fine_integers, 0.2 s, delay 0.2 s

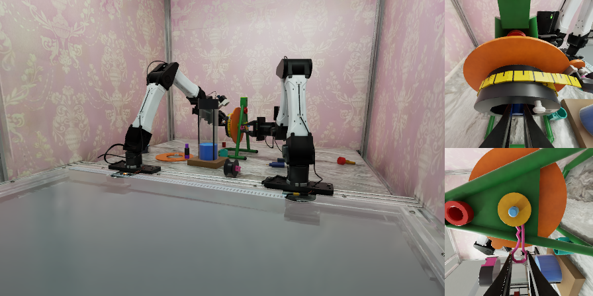R 317 -43 145, 21 98 -2, -6 -1 -100, 23. L 396 53 153, -7 -93 -36, -100 8 -2, 16. Camera -796 -343 273, 92 33 -19, 34 -94 0
31734,-4261,14489,-15762,2122,-1225,2294,39627,5293,15312,13948,-15340,9775,1617

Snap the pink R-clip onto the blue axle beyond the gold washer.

31619,-4320,14487,-15750,2262,-1389,0,39628,5292,15312,13944,-15340,9779,0
